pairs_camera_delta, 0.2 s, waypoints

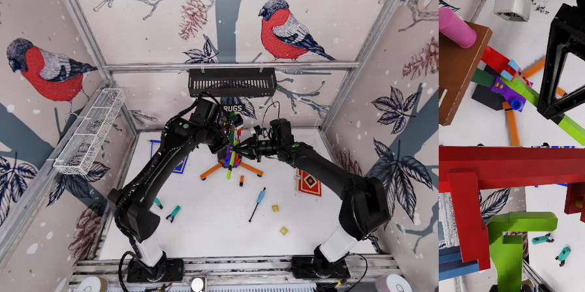R 69 13 786, -92 6 40, 34 66 67, 13. L 21 -22 746, 47 10 87, 45 83 -33, 33. Camera 876, -1 -65 -76

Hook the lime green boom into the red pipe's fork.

R: position x=+1 y=+0 z=+2 rotation rx=-0.4 ry=-0.1 rz=-0.4 grip=-13 | L: position x=+0 y=+0 z=-1 rotation rx=-0.1 ry=-0.1 rz=+0.0 grip=+1
